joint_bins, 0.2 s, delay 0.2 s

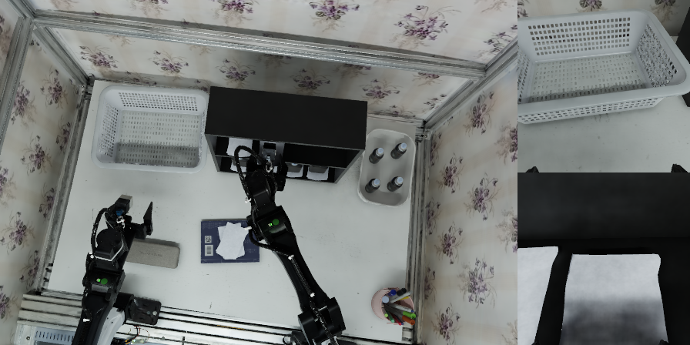R joints 36 112 97 -18 27 17, 488 -33 241, 88 8 -47, 8 -100 0, 66. L joints 0 43 29 -11 1 0, 297 301 195, 91 0 -42, 0 -100 0, 75. Camera 157 -62 1481, 22 4 -97, 20 -98 1

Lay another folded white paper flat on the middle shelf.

127 132 133 127 127 127 172 128 128 128 128 128 128 199
